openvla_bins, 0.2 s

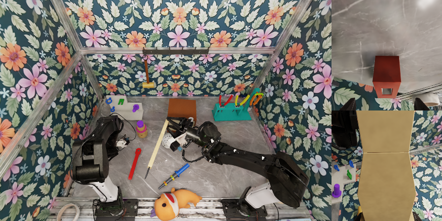R 13 57 707, -89 -42 18, 19 -71 -68, 46. L -323 242 850, -37 76 53, 57 64 -52, 61. Camera 889, -1 -64 -77

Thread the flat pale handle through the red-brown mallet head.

128 128 128 128 128 128 0 125 134 132 128 128 128 170
